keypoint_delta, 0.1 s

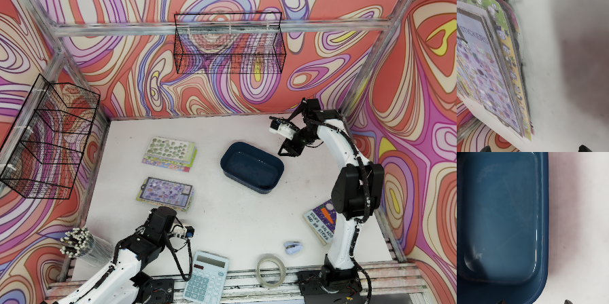R 207 797 536, -45 88 14, 50 12 86, 39. L -241 878 299, -17 73 67, -25 62 -74, 54. Camera 937, 0 83 55, 100 0 0

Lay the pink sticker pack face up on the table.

R500500500498499496502501504 L503486501501506491501503500
